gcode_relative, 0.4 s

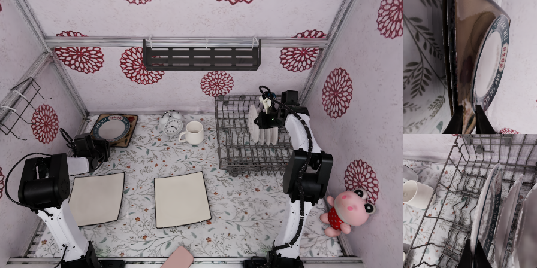R 539 -302 178, 55 43 -72, 33 -90 -29, 5. L 512 379 52, 83 -3 -55, 55 -2 83, 17. Camera -112 -56 896, 63 0 -78, 0 -100 0

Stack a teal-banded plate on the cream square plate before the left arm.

T1 G91 G1 X-55.4 Y31.5 Z63.1 A-2.9 B-11.8 C2.6 S0.0
T2 G91 G1 X-29.4 Y-15.3 Z70.6 A-0.6 B-2.6 C-1.9 S18.2
